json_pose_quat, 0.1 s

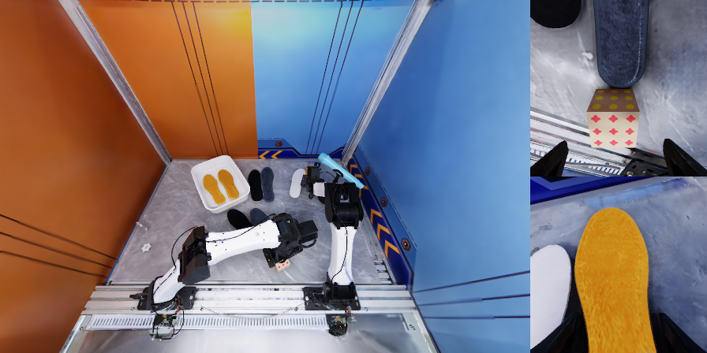R 567 -336 13, 71 -24 -66, -32 -95 0, 69. L 131 -124 92, -1 0 -100, 44 -90 -1, 89. Camera -61 -64 788, 65 0 -76, 0 -100 -1
{"right": {"position": [0.567, -0.336, 0.013], "rotation": [0.066, 0.899, -0.147, 0.407], "gripper": 0.069}, "left": {"position": [0.131, -0.124, 0.092], "rotation": [0.003, -0.975, -0.224, 0.004], "gripper": 0.089}}

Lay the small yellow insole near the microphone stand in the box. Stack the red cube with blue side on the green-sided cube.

{"right": {"gripper": 0.068}}
